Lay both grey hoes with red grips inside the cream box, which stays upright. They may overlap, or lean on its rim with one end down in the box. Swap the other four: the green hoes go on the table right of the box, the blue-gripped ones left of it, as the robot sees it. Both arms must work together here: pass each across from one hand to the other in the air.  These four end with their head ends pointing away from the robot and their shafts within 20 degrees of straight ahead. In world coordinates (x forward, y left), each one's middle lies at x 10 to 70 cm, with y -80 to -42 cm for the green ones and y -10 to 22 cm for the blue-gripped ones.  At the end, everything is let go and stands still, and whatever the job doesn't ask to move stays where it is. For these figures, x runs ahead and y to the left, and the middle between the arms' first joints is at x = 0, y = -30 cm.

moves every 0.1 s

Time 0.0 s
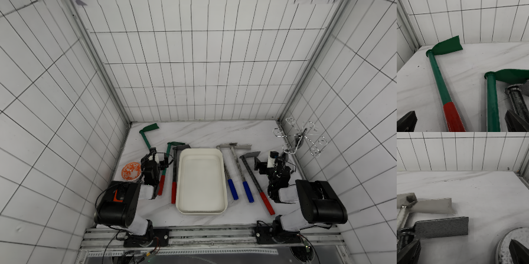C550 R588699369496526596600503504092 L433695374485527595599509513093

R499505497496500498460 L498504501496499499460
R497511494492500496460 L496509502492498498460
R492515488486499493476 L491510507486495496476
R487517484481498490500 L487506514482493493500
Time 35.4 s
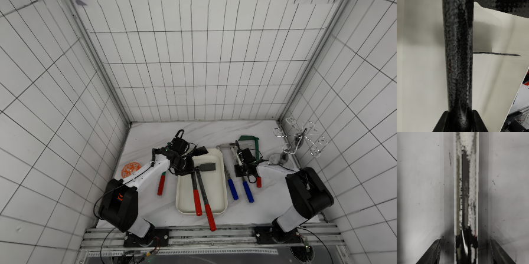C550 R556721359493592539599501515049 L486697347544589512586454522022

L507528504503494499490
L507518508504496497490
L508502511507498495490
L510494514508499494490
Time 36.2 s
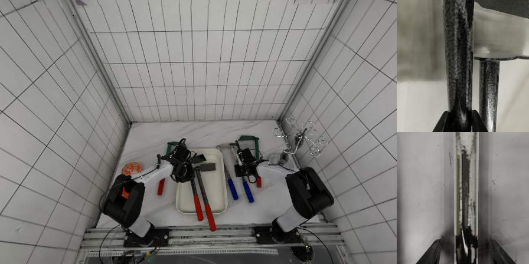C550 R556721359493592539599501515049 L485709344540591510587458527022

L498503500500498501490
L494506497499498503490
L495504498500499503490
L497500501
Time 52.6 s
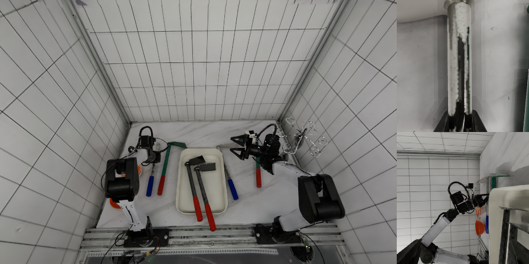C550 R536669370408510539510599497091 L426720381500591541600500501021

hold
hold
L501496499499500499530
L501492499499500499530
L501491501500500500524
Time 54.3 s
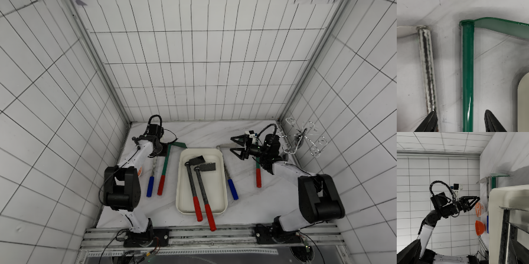C550 R536669370408510539510599497091 L442698378502593537600500493049

L516514511504502499500
L508512510503501499500
L505509511504501499500
L506505513504501499500
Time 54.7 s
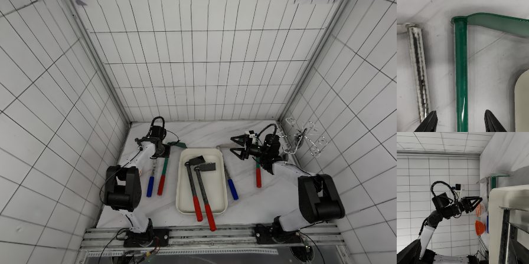C550 R536669370408510539510599497091 L444700378503593537600500493049

L506504513504501499500
L506503513504501499500
L506503513504501499500
L505504511503501499500
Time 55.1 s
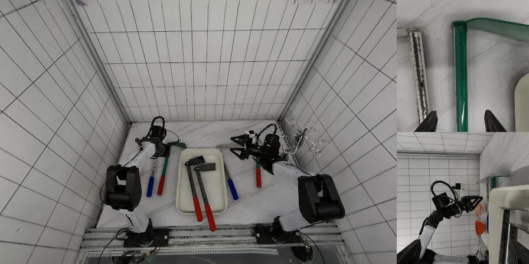C550 R536669370408510539510599497091 L444700379503592538600500493049

L503503508
L502501505
L502499503
L502498501
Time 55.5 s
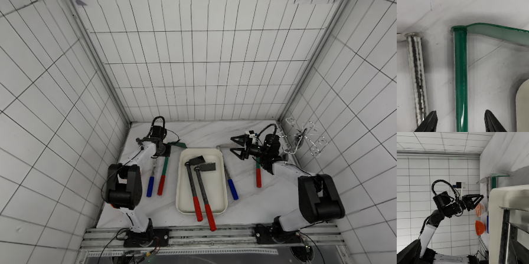C550 R536669370408510539510599497091 L444701381503592540600500493049

hold
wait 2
L501505504502500500500
L501510509503500500500
L501527512504499500500
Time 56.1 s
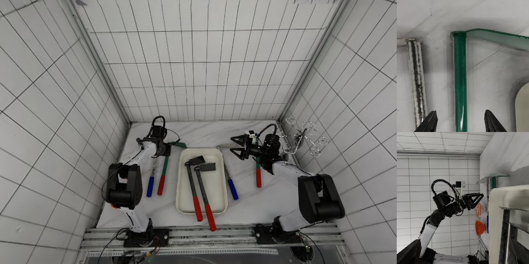C550 R536669370408510539510599497091 L445701382503591542600500493049

L500544511503499500500
L500550504
L499544501500500500500
L499527500500500500500
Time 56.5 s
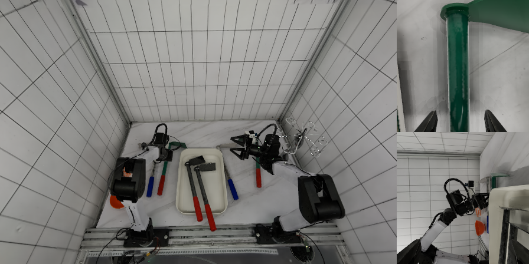C550 R536669370408510539510599497091 L445717383503592540600500493049

L499515499500500500500
L499508498
L498506496
L498506496
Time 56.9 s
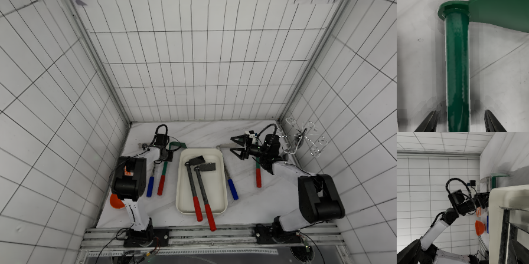C550 R536669370408510539510599497091 L445719383503591541600500493049

L498506496
L499506495
L498506495
L499505495
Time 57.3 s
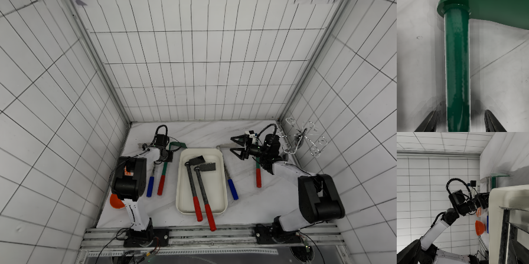C550 R536669370408510539510599497091 L445719383503591540600500493049

L499503498
hold
hold
hold
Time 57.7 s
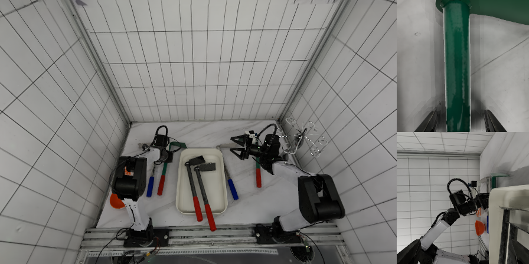C550 R536669370408510539510599497091 L445720382503592540600500493049

hold
hold
L500500500500500500460
L500501500500500500460
L500501500500500500469
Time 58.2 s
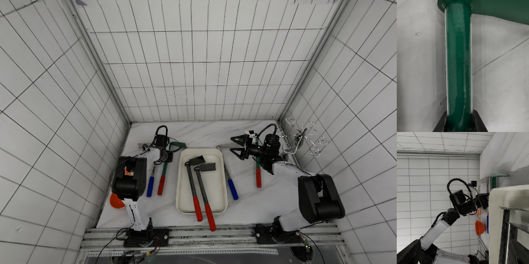C550 R536669370408510539510599497091 L445720382503592540600500493022

L500501500500500500479
L500501500500500500478
L500501500500500500478
L502489508504500499490
L503478515508500498490
L504465513508500497490
L505452512507500497490
L517432509506500486490
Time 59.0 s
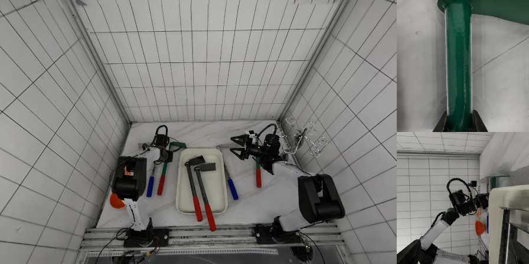C550 R536669370408510539510599497091 L445719382503593538600500493022

L528413507507500476490
L542398509510501462490
L551394509511501452490
L554401507510501447490
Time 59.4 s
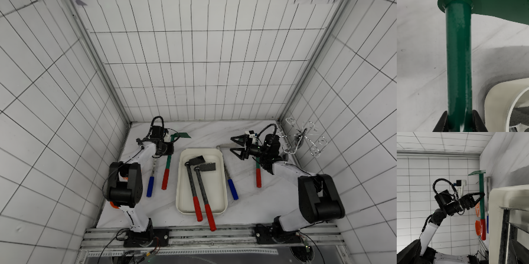C550 R536669370408510539510599497091 L455699384530586541595470494022

L555408503508502445490
R498501501500501499500 L557411501508504445490
R496502501500502498500 L558408502511505445490
R487503501499504495500 L557406500512506446490
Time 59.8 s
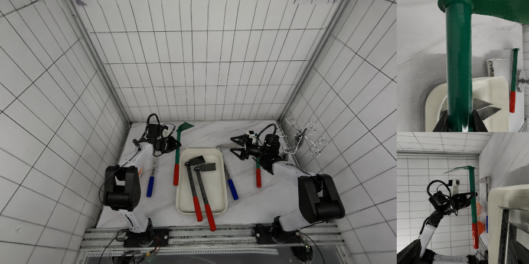C550 R536669370408511539510599497091 L467688384560568542575434498022

R481503501500506493500 L557405497513508447490
R471499499501507492500 L555412497512507451490
R468493499503508491500 L555417495512506455490
R466488500504508492500 L553425493511505461490
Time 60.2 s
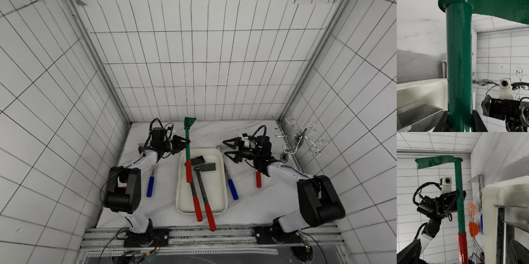C550 R527673368410519540517598493091 L481679384581538544541409503022

R466486503505508493500 L550431494511503464490
R467485505506508495500 L549445497509502472490
R467485506506507497500 L549462501507500479490
R472489505505504499500 L539480501504500488490
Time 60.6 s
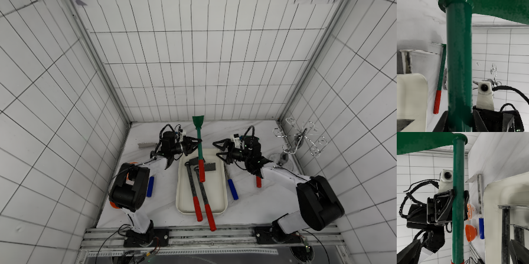C550 R514672365413524542524597495091 L499675381589518541517402508022

R476492504503502500500 L529490500503501494490
R486495506502502501500 L514483502506500496490
R491491506503502502500 L504474505509499496490
R495487506503502502500 L500468507511499495490
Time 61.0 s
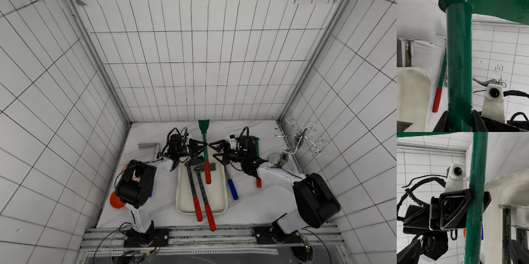C550 R511674365413526542526596495091 L505681379590521539517402514022

R495485506504502503500 L501467505512500495490
R495485506504502503500 L501466505512500495490
R495485505504502503500 L501466505512500495490
R496487505503501502500 L501467505511500496490
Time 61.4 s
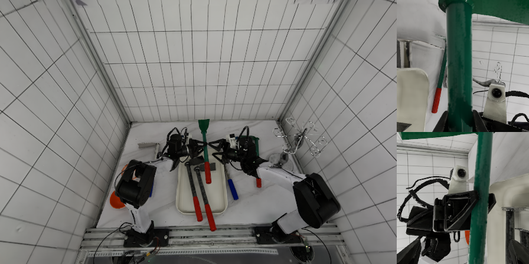C550 R510672366413524544525597496091 L505680379590520539516402512022

R498492503 L501469504511500496490
R499497502 L500472504509500496490
L500476502508500497490
R500502500 L500482501505500498490
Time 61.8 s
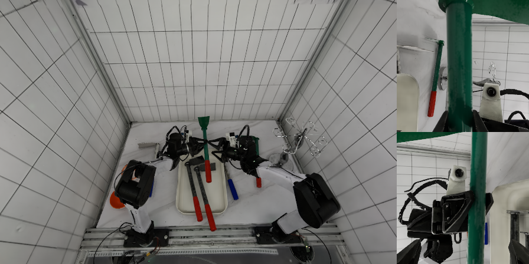C550 R509670367413522544524597498091 L505674380590515541513401506022

R500502499 L499489500503500499490
L499496500
L499503500
L500505500
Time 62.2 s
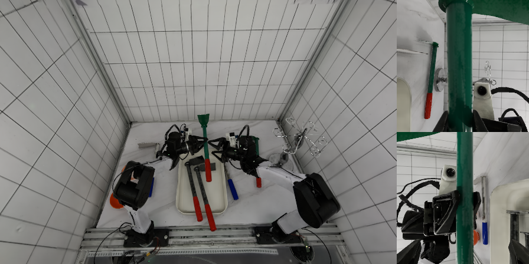C550 R509670367413522544524597498091 L505671381590512541512401503022

L500505499
L500505499
L500505499
L500505499
L500505499
L500505499
L500504499
L500503499
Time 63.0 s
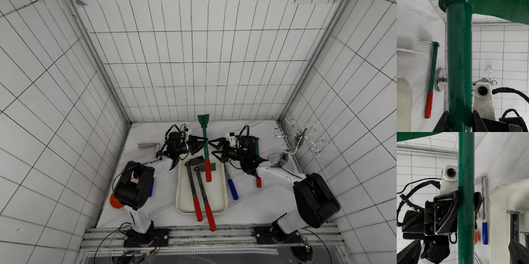C550 R509670367413522544524597498091 L505672381590513541513401503022

L500503500
L500502500
hold
hold
R485504500499497500460
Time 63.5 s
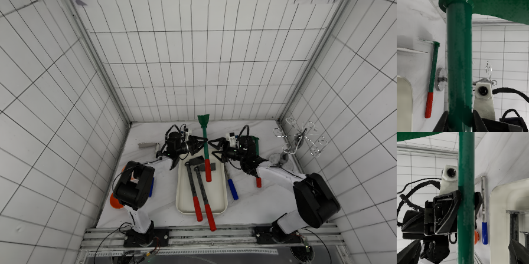C550 R509671366413523544524597497082 L505672381590513541513401504022

R471508499499494499460
R471507500499494499460
R481502502500497500460
R495496504501500501460
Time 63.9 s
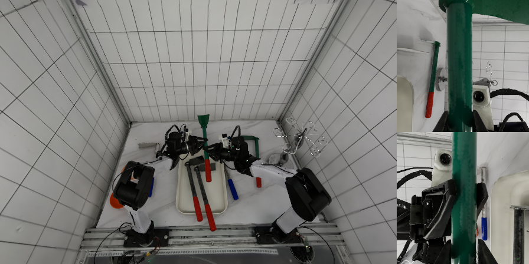C550 R501673365411524538525597497023 L505672381590514541513401504022

R499497504501501501476
R500498504501501500479
R500498504501501500479
R500498504500501500479
R500498504
R500498504
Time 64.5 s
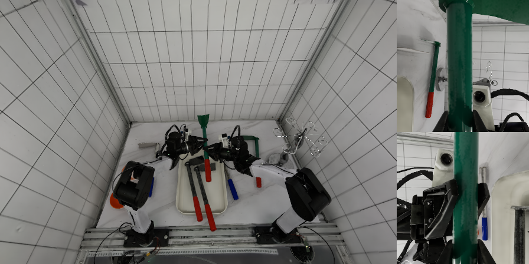C550 R501673365411524538525597497022 L505672381590514541513401504022

R500498504
R501498503
R501498503 L502500499
R501498503 L502501499
R501499503
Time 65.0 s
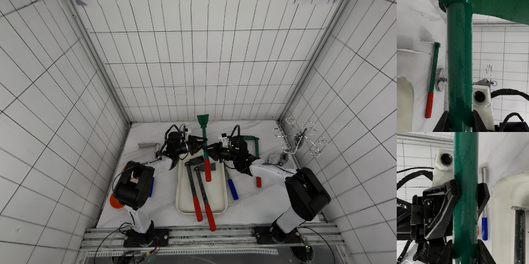C550 R501673365411525537525597497022 L505672381590513541513401504022

R501499502
R501499502
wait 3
R498475503510500505490 L498519498493500503540
R496451505520499510490 L496537495486499506540
R496445504522499510490 L496542494484499506540
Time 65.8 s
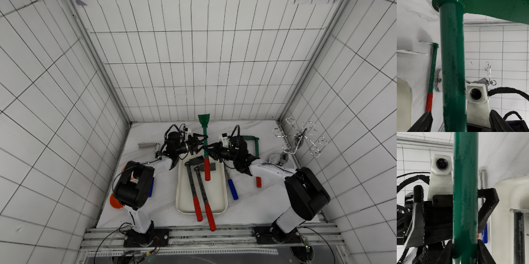C550 R501674366412525540526597496022 L505671381590512541512401502059

R495438501524496511490 L496549493481499507532
R502442497522494509490 L490542492483500506527
R509448493519493508490 L484534491485502505512
R527460489516493501490 L468522488488503503500
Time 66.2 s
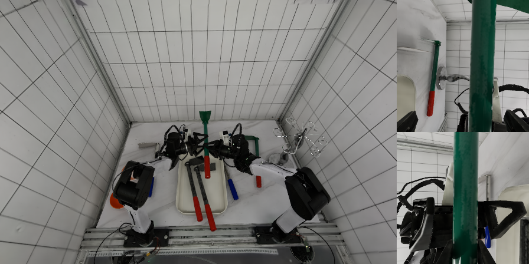C550 R501670369412521542523597500022 L504673380591513540513401503091

R543469485514493495490 L451511486490503501500
R560488476511496481490 L441501474493502500500
R568510469506499469490 L440492462495503499500
R569528465503502460490 L455492464496502499500
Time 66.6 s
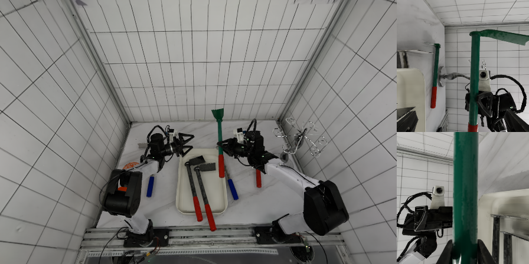C550 R520667369418531548537593502022 L486669377591510541511401500091

R569540465500506454490 L469496474496500499500
R568543469499509452490 L486509485492500500500
R568541472499510452490 L494518490489500501500
R566538474500510452490 L497521494488500501500
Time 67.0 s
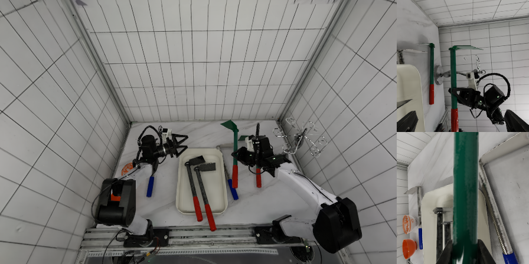C550 R543682360452570553577562488022 L479662372591506541510401492091

R564537475501510452490 L497521495488499501500
R556542476501508453490 L496521495487499501500
R549545478501507454490 L496521495487499501500
R531548486503503467490 L497519496488499501500
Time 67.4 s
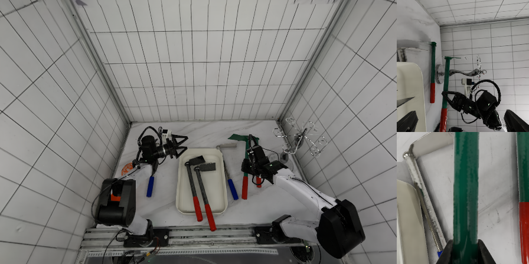C550 R558696352489584552595525479022 L479664372591507541510401494091

R516550495504501479490 L498515496490499501500
R506541500504499490490 L499511497492499500500
R498528503504498497490 L499507498494499500500
R495509507506498501490 L499504500496499500500
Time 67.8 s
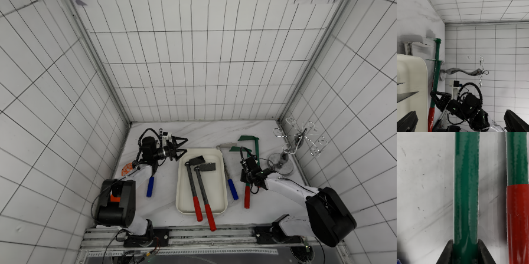C550 R564714347507588547597504478022 L479667370591511540511401502091

R494501509507498502490 L500502501
R496499506506498501490
R498501502504498500490 L500499502
R500507493499497499490 L500498502
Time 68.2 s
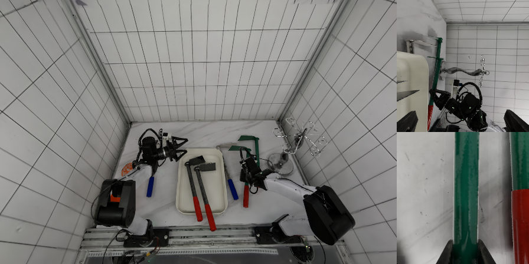C550 R563715348506587549597505478022 L479668370591511540511401504091

R502512487495497499490 L500498502
R503515481493496498490 L500498502
R504517477490496498490 L500498501
R502513480492496499490
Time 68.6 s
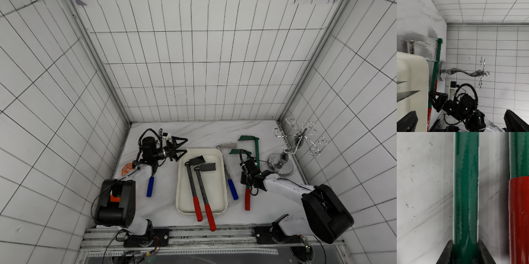C550 R565719345509590544598501478022 L479668370590512541511401504091

R499508486494496500490
R498504490497497501490
R497503493498497501490
R496503494498497502490
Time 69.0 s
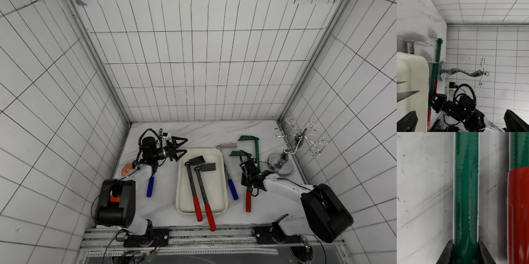C550 R566720343510591541598500479022 L479668370590512541511401504091

R496502494499497502490
R497502494499497502490
R497501496
R498499498
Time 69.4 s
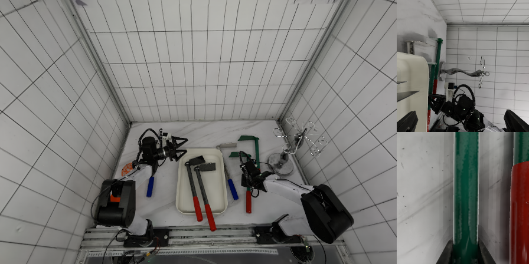C550 R565720342508591541598500480022 L479668370590512541511401504091

R498499498
R498499499
R499500499
hold
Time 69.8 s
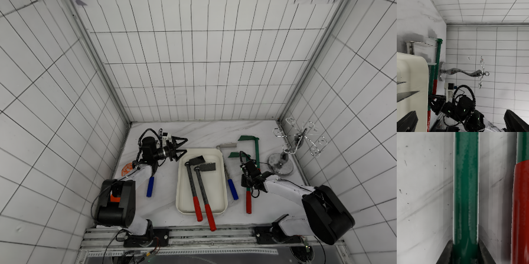C550 R565720342507591541598501481022 L479668371590511541511401504091

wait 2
R500497500500500500521
R500494500500500499521
R500494500500500499518
R501498499
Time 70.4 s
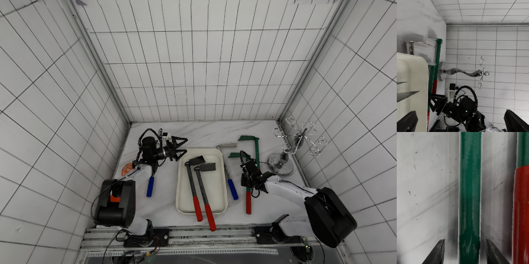C550 R564718342505590543598503482041 L479668371590511541511401504091

R505498495496501497500
R507495492494501497500
R506482490493500497500
R505471488493499497500
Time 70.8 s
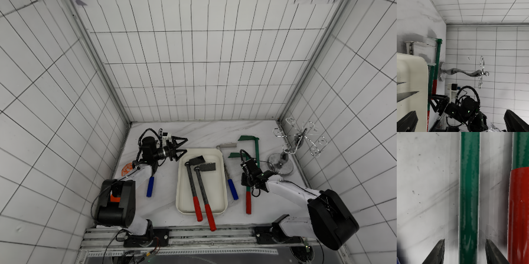C550 R564714342505590542598503482041 L479668371590511541511401504091

R489455499498491504500
R474446507503483510500
R458450518509476516500
R448458526513473519500
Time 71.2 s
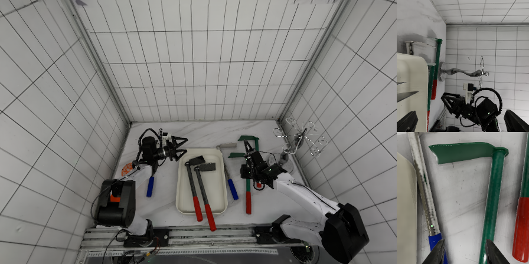C550 R555696348486585551599517499041 L479668371590511541511401504091

R449483526513476517500
R452498528513480516500
R469518515505488509500
R485534500497494502500
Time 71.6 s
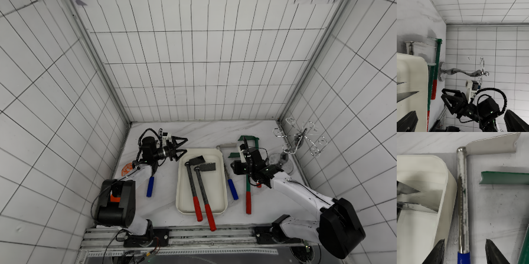C550 R543695354467576556594529517041 L479668371590511541511401504091

R494528495495497499500
R498518497496499499500
R499510500
R499510499
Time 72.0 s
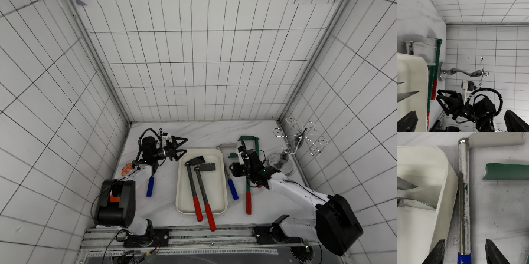C550 R542698353466576555594529518041 L479668371590511541511401504091

R500511498497500499500
R500511498497500499500
R501511497497500499500
R501508497
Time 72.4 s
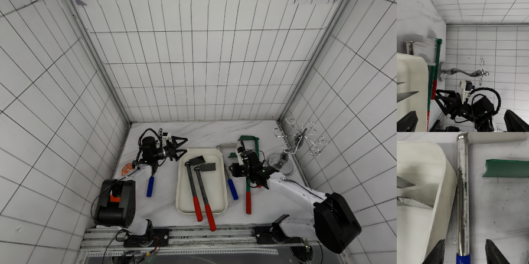C550 R542700353466577554594528518041 L479668371590511541511401504091

R500504498
hold
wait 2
R497503503501501501500
R494506505503501502500
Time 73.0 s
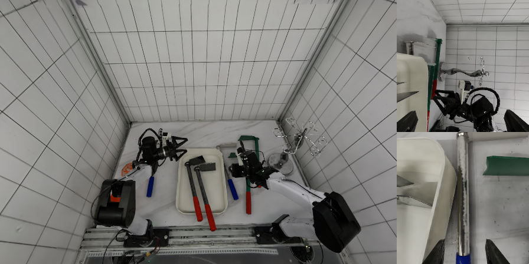C550 R541701353466577554594529518041 L479668371590511541511401504091

R489519507504502502500
R485528507505502503500
R486533505504502502500
R490531505503502501500
